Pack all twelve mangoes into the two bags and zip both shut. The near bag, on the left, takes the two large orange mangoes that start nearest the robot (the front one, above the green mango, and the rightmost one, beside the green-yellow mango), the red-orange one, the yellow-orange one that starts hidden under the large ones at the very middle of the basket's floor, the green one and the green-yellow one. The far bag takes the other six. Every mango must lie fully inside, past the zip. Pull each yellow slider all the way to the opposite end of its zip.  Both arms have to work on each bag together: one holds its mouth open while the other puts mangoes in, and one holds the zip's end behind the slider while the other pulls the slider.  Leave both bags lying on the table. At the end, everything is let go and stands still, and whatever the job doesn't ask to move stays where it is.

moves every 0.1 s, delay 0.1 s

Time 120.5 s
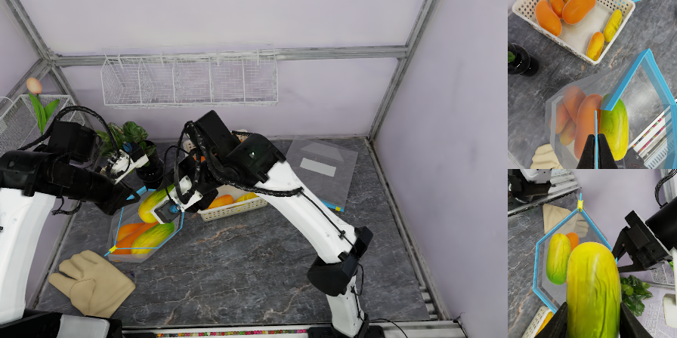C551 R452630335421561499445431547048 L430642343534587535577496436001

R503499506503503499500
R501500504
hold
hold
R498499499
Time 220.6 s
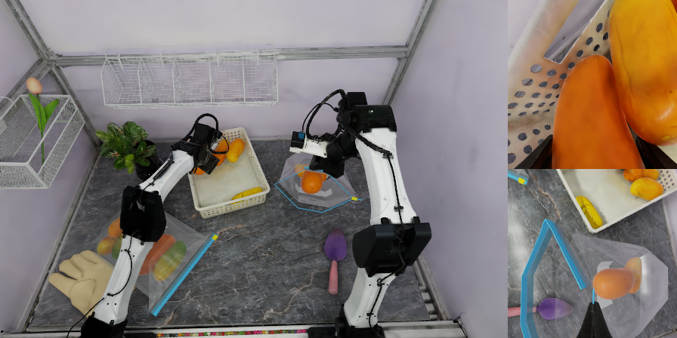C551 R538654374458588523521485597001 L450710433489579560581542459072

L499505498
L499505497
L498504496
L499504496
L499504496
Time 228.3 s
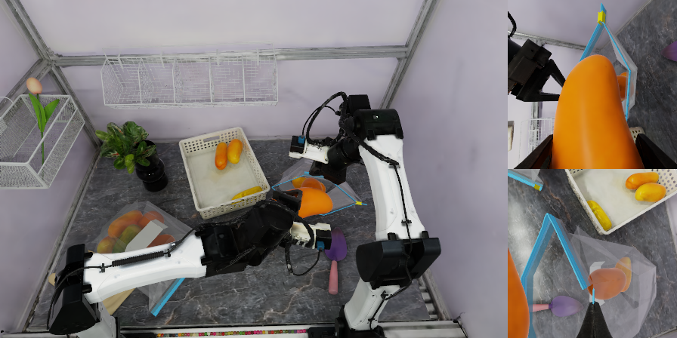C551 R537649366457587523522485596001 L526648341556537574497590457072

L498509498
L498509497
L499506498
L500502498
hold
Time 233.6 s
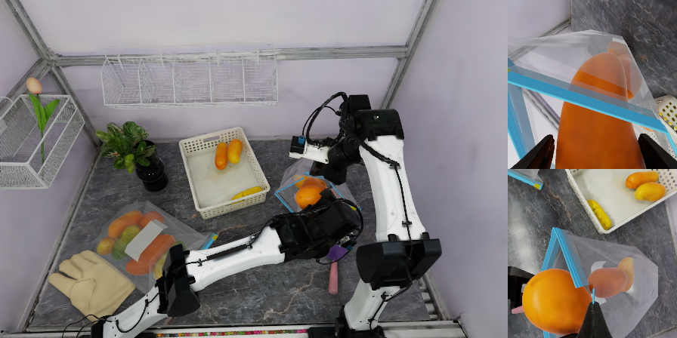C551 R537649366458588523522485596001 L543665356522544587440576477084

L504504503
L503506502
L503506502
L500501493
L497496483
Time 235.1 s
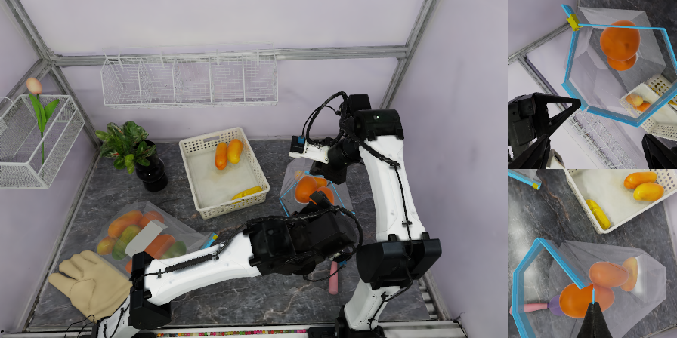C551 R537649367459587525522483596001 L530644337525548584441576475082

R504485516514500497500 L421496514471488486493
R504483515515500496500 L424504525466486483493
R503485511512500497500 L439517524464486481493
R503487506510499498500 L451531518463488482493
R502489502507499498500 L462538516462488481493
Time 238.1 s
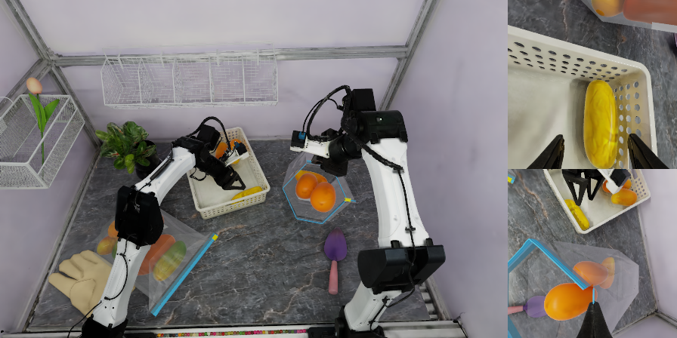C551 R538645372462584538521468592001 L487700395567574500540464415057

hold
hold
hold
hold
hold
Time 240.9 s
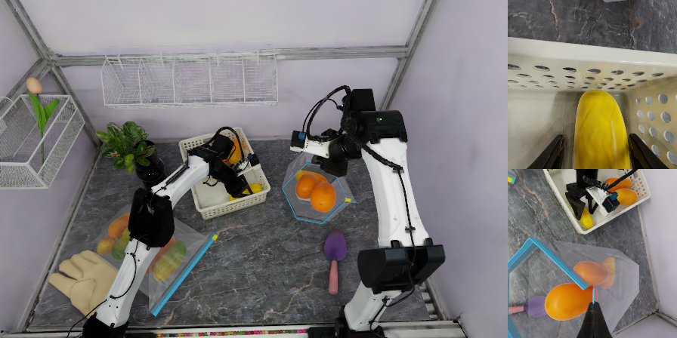C551 R538645372462584538521468592001 L494715396561580501533477408057

L501499502506500500500
L501502503505499501500
L500501503504499501495
L499501502503499502495
L498501500502499502493
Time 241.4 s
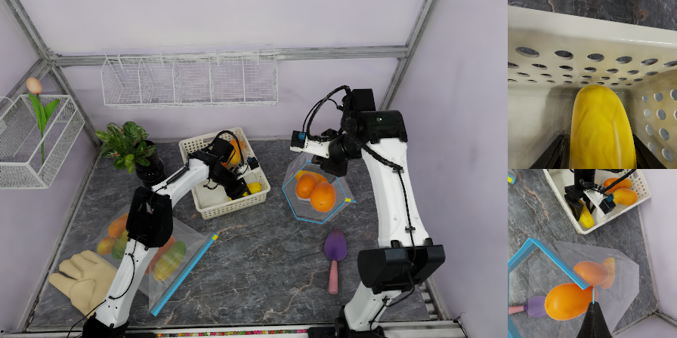C551 R538645372462584538521468592001 L494715397562578504532479408053

L498501500501499502493
L498500499501499502493
L498500499501499503493
L498500499501500502493
L498500499501500502493
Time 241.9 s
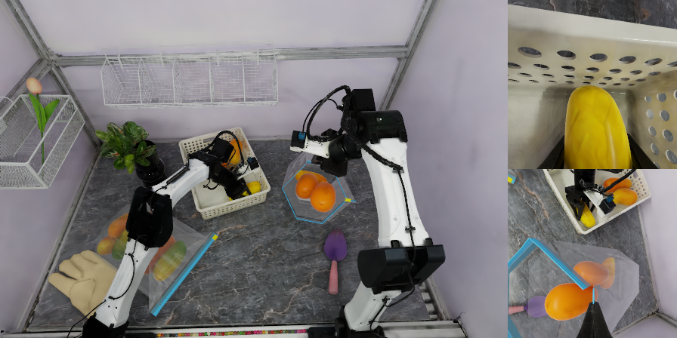C551 R538645372462584538521468592001 L494716397561579505533480408045

L498500498500500502493
L499499498500500502506
L499499498
L498499498
L499499498
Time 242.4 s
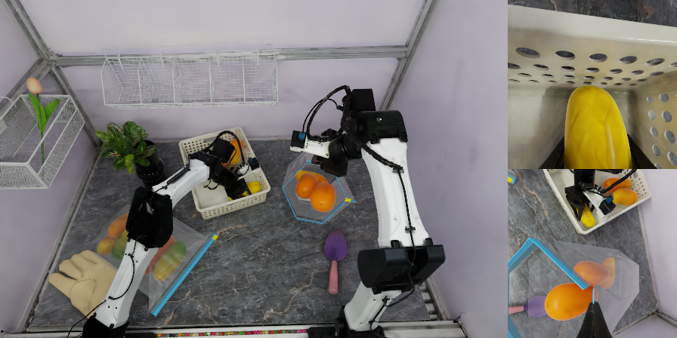C551 R538645372462584538521468592001 L494716397560580506533482407044

L499499498
hold
hold
hold
hold
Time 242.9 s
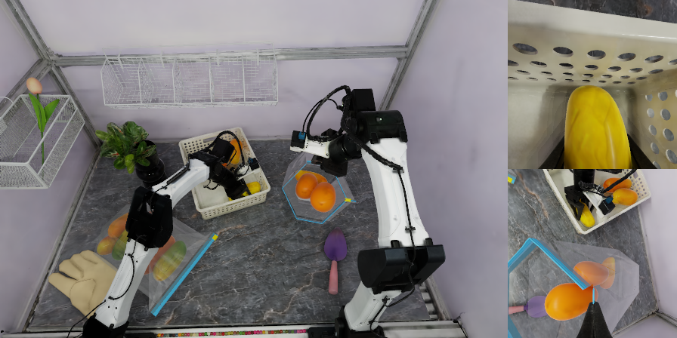C551 R538645372462584538521468592001 L494716397560580506534482408044

hold
L500492501
L501486501
L496478504501500498500
L492472509504500497500
L494453511509500493500
L496432512514500490500
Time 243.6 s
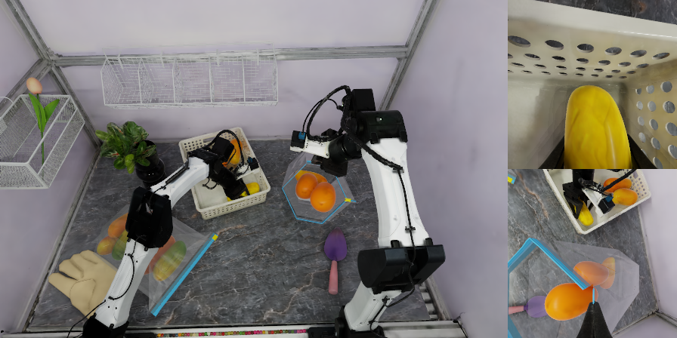C551 R538645372462584538521468592001 L492713394558581503534479408044

L497414513518500487500
L500407513520501485500
L498418498521504489500
L495433482521505495500
L493445462522507502500
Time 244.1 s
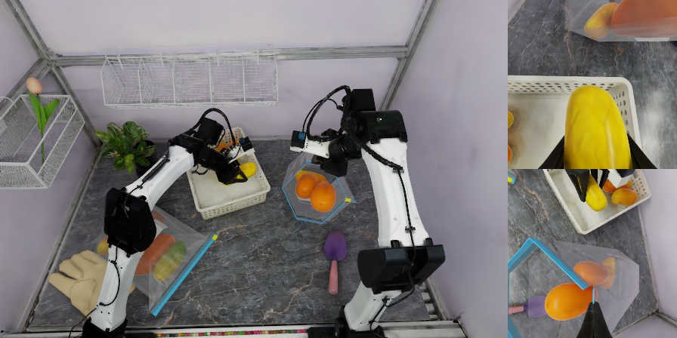C551 R538645372462584538521468592001 L489684392564575516532492406044

L494446454526508506500
L502444449531510508500
L508444449534510510500
L516447453537509511500
L522452457538507512500
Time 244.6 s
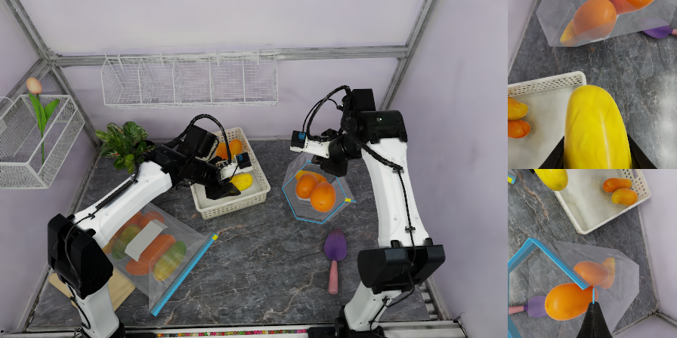C551 R538645372462584538521468592001 L488664365558576530517524405044

L535459464539505512500
L545463471540503511500
L558470485539500509500
L566474495538497506500
L571477510536495503500
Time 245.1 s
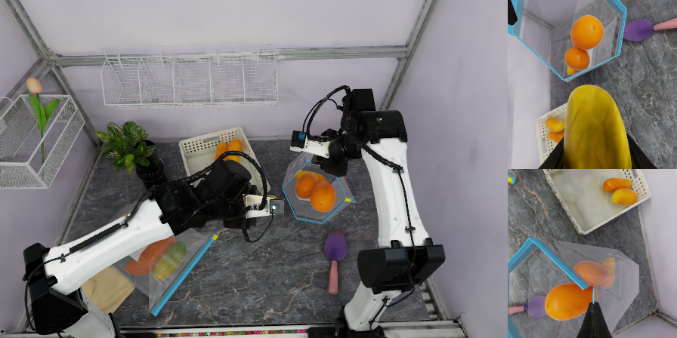C551 R538645372462584538521468592001 L507653343551568552495563423044

L575482517533494500500
L568486521528494498500
L562485521524494496500
L541483519517495494500
L524481515512495493500
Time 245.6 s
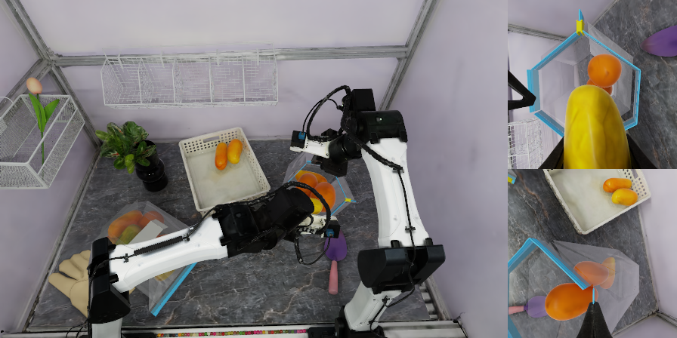C551 R538645372462584538521468592001 L531654345547554570489582444044

L511482512508496492500
L510483510506497492500
L511486508505498492500
L511487508504498492500
L511488507503499492500
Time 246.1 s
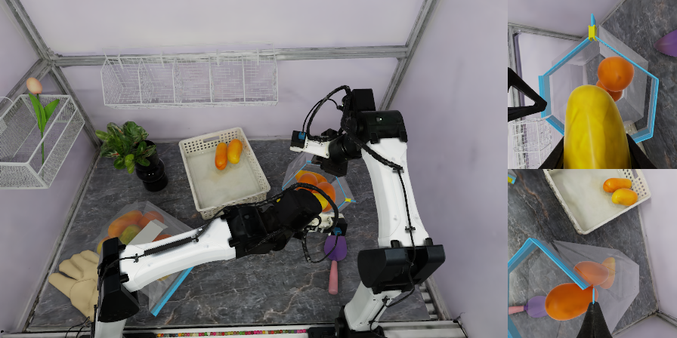C551 R538645372462584538521468592001 L532651347545550574491585448044

L510492505502499494500
L507498503501500496500
L504502502
L501502501
L500503500
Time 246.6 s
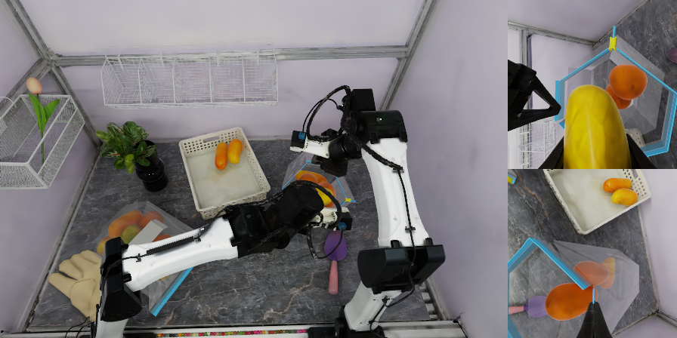C551 R538645372462584538521468592001 L534648348548545575497586450044

L499505499
L499505499
L499505499
L499505499
L500504499
L500502499
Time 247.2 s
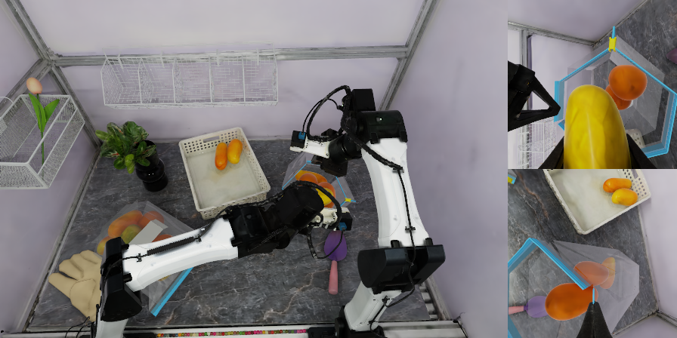C551 R538645372462584538521468592001 L534649348548546575496586450044

hold
hold
R503494514506500499500
R507488528512500497500
R510481543519499496500
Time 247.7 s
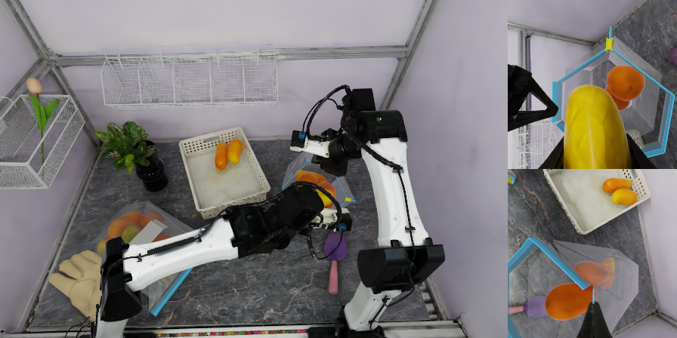C551 R538644374462583540521466592001 L535649348548546575496586449044

R512476553523499494500
R517476558523500494500
R519475561522501493500
R518481553518502493500
R516485544516502494500
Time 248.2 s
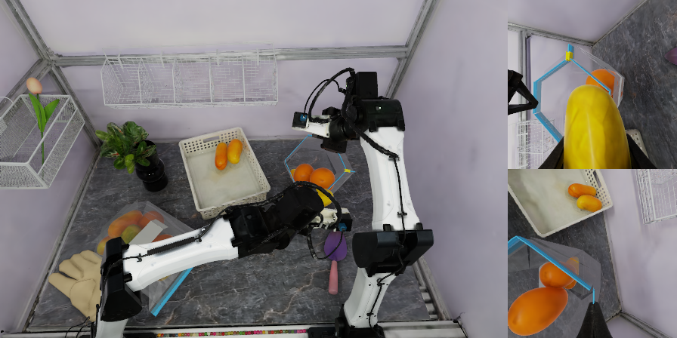C551 R541637394463573558518445581001 L535649348548546575496586449044

R513490526511502495500
R511490515509502496500
R510490510507502496500
R509491508506502496500
R507495498502502497500
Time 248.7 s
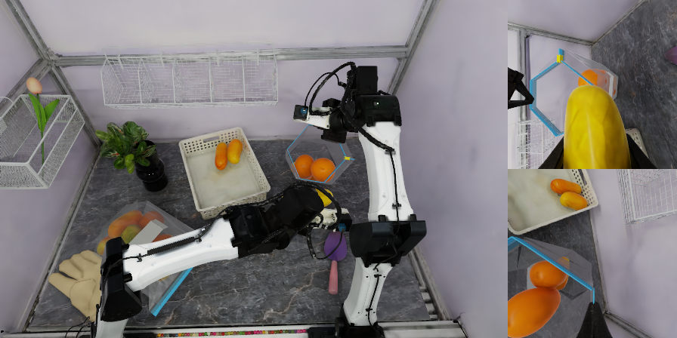C551 R542636399464570561516440578001 L534649348548546574496586449044

R505499490499503498500
R501505475493502500500
R497509461489502501500
R494508450487502502500
R492508445486502503500
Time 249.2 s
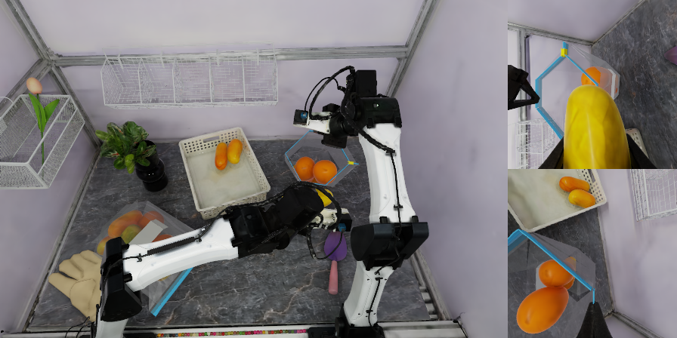C551 R542640392464575555517447583001 L534649348548546574496586449044

R491510448485502503500
R491514453484502503500
R491514459484502503500
R492513461485502503500
R495507470490501503500
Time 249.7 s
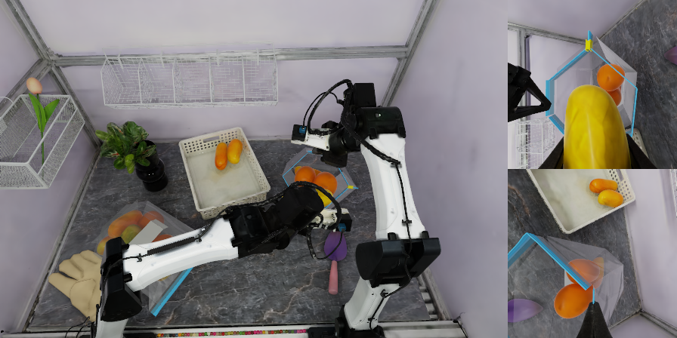C551 R539645378463583542519462591001 L534649348548546574496586449044

R497502477494501502500
R498498484496501502500
R498498487497501501500
R499499488
R499498489
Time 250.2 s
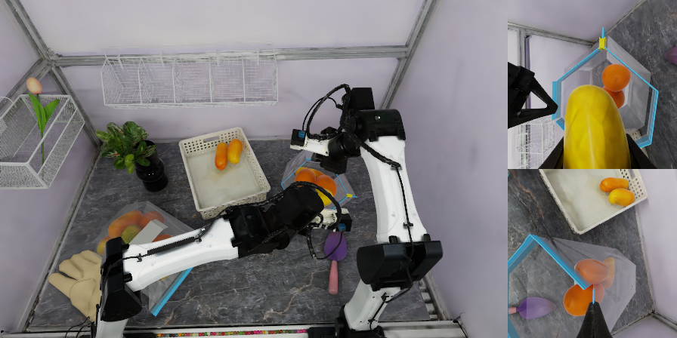C551 R539646375462584539520467592001 L534649348548546574496586449044

R499498490
R499498493
R498500496
R499502499
R499502501
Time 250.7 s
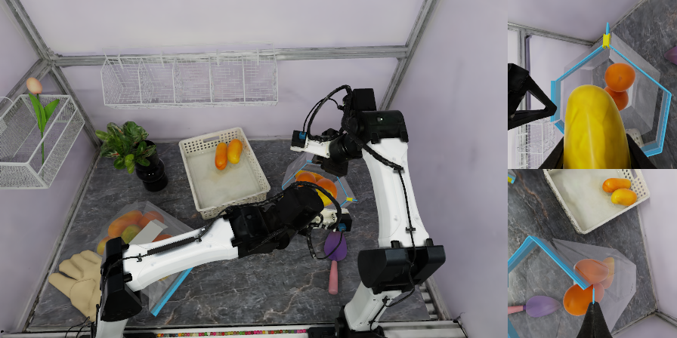C551 R538645372462584538521468592001 L534649348548546575496586449044

hold
hold
hold
L506503502504506503500
L512505504508513505500
L517508506510518506500
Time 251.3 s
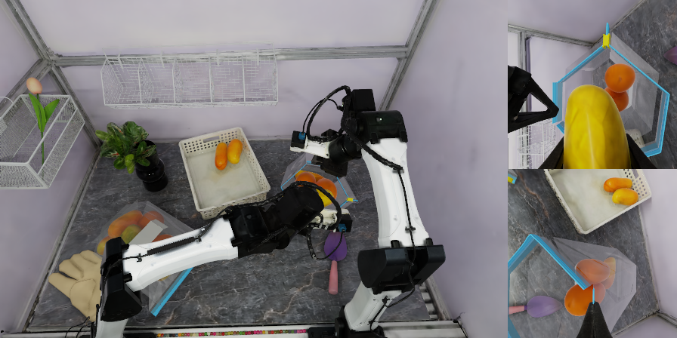C551 R538645372462584538521468592001 L536649348551545573492587451044

L518512509512521507500
L516513513512520506500
L515514514511519505500
L509520517508513503500
L503528521506509502500
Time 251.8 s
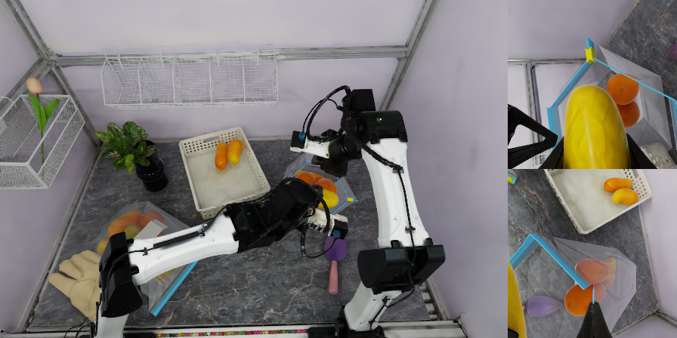C551 R538645372462584538521468592001 L540653353562542566477590465044

L499536524503505501500
L497539526502503501500
L498531522
L500525517
L501517509501502499514
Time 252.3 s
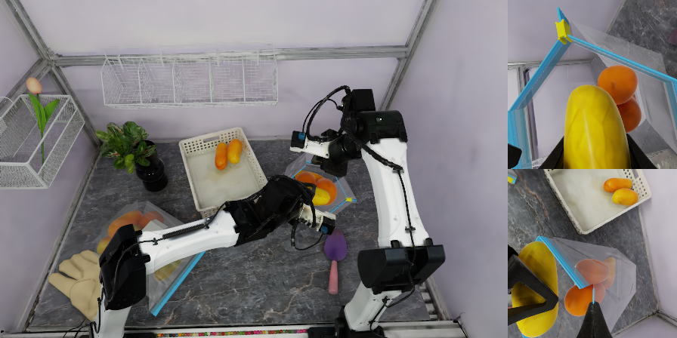C551 R538645372462584538521468592001 L538664361563542565474591467044

L501513505501502499513
L500512503501501500508
L500513503
L499513503
L499513503
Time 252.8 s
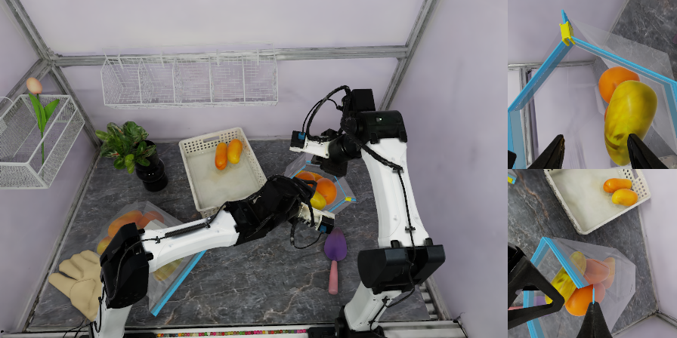C551 R538645372462584538521468592001 L538664362565540565475592469057

L492508496
L485501489
L488487481
L492465476
L503442472502500496500
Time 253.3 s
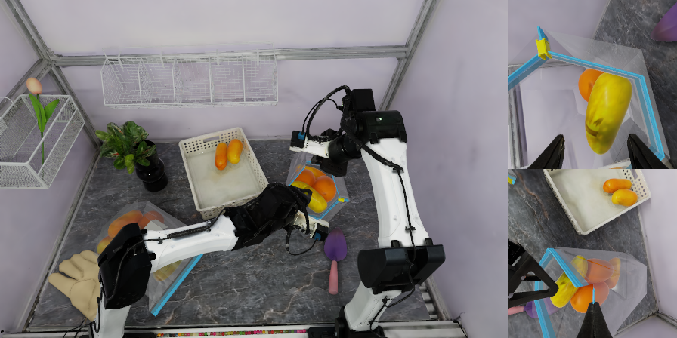C551 R538645372462584538521468592001 L535671359563545563471589466057

L511434466502499496500
L497434466499497494500
L476442468496493494500
L445460485489486494500
L427467500484480490500
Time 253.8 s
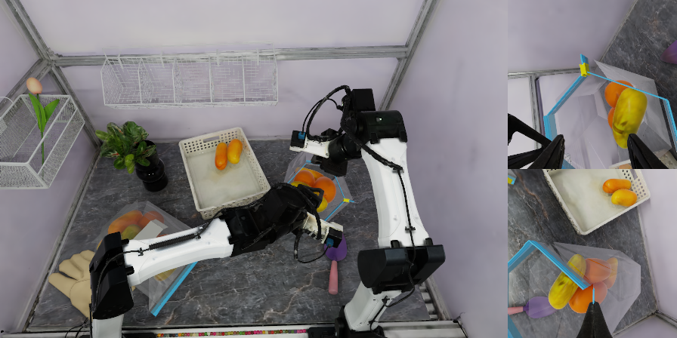C551 R538645372462584538521468592001 L536652348565541563476591466057

L420480518479475487506
L420491530477471485506
L430506539476470483507
L439517540475471483500
L449526544476472481500
